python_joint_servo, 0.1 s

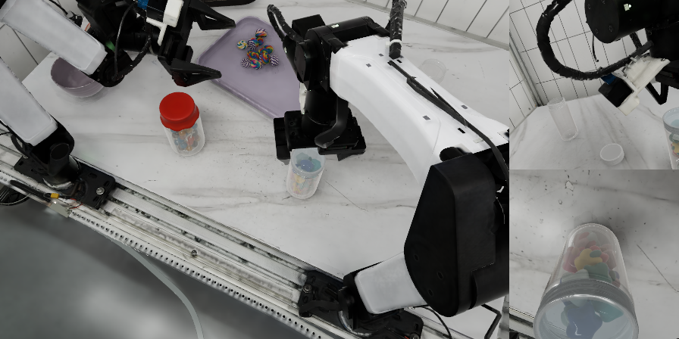R joints 43 87 68 -72 0 14, 185 -133 129, -1 -2 -100, 49 -87 1, 88. L joints -15 90 23 77 65 8, 263 76 216, 17 -98 8, -94 -18 -28, 88. Camera -134 -173 681, 41 19 -89, 42 -91 0
right.servo_j([0.746, 1.513, 1.185, -1.258, 0.007, 0.239])
right.gripper.move(0.088)
left.servo_j([-0.259, 1.575, 0.399, 1.348, 1.131, 0.135])
left.gripper.move(0.088)

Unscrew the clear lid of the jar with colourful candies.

right.servo_j([0.747, 1.526, 1.136, -1.192, -0.002, 0.233])
right.gripper.move(0.080)
